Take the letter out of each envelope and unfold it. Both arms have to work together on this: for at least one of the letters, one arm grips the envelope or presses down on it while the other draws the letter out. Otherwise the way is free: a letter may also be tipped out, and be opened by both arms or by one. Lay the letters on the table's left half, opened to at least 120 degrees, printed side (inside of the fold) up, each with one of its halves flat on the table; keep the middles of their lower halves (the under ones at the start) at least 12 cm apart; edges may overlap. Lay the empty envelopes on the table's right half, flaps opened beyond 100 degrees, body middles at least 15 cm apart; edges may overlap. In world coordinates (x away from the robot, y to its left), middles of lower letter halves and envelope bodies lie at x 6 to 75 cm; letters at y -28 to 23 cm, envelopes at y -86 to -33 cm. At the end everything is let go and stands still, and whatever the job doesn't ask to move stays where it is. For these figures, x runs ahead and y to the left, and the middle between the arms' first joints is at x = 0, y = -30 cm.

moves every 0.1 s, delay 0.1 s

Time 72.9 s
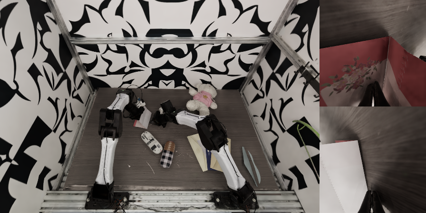C551 R490723399431570518566571476000 L479721403558580487579440485000

R517445507507500505500 L491501504503498509500
R514443509508500506500 L491501504502498509500
R508441510509499508500 L491501504502498509500
R503440510510499509500 L491502504502498508500
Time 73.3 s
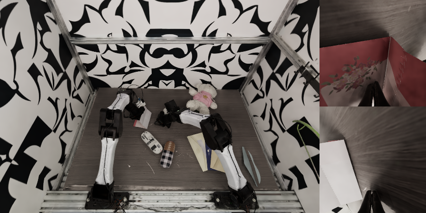C551 R497722398434573516568568473000 L479721403556582488580442486000

R501440511511499509500 L491502504502498508500
R500441511511499509500 L491502504502498508500
R500441511511499509500 L491502504503498508500
R501441511510499509500 L491502504503499508500
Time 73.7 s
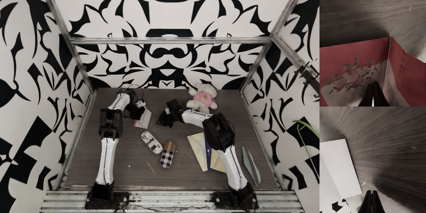C551 R500721397434573516568568473000 L479721403555582488581443486000

R499442511510499509500 L491502504502499508500
R497444512510499509500 L491502504502499507500
R495446511511498509500 L491502504502498507500
R494448511510498509500 L491502504502498507500
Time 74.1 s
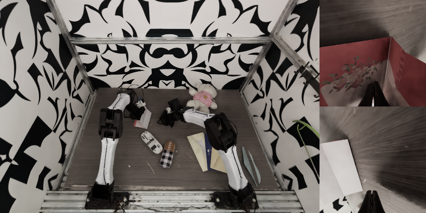C551 R501719397434573516568568473000 L479721403555583489582444486000

R494447511510499509500 L491502504502498507500
R494447512511499509500 L491502504502499507500
R494450512510499508500 L491502504502499507500
R495460510509499507500 L491502504502499507500
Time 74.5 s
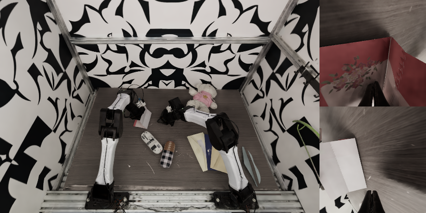C551 R501714398432571517566570475000 L479721403555583489582444486000

R496476507506500504500 L491502504502499507500
R497489505503500502500 L491502504502499507500
R498497503 L491502504502498507500
R498499502 L491502504502498507500
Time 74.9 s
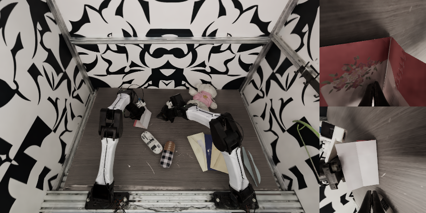C551 R500706399428566521563575479000 L479721403555583489582444486000

R499499502 L491502504502499507500
L491502504502499507500
L491502504502499507500
L491502504502499507500
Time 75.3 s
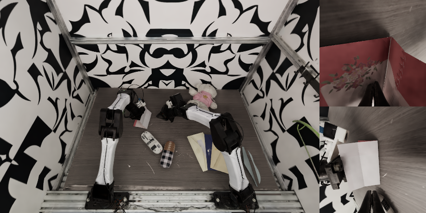C551 R500705400428566521563575480000 L479721403555583489582444486000

L491502504502498507500
R500503500 L491502504502498507500
R500503499 L491502504502499507500
R500503499 L491502504502499507500
R500503499 L491502504502499507500
R500503499 L491502504502499507500
R500503499 L491502504502499507500
R500503499 L491502504502498507500
R500503499 L491502504502498507500
R501503500 L491502504502499507500
R512496494499500498532 L494501504502499510540
R524488487499500497532 L498499503503499512540
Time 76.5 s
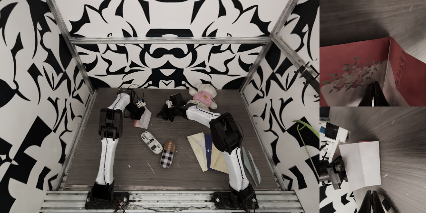C551 R500705400428566522563575480006 L479721403555583489582444486007

R534481481499500496521 L498500503503498516540
R541474477499500496500 L494507502502497518532
R541470478501499496500 L493508503502497518524
R539476476500498496500 L490510503503497520509
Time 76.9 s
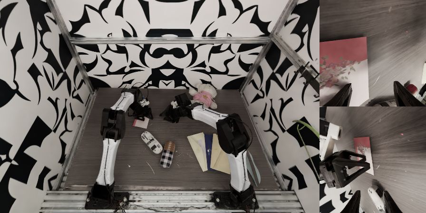C551 R509701396431569521565573478031 L485717402550586490584449483064

R540487473498498495500 L489512503502496519500
R541495470497498495500 L491511503503496519500
R540498470497498495500 L492510504503496518500
R540498470497497495500 L493509503502497517500
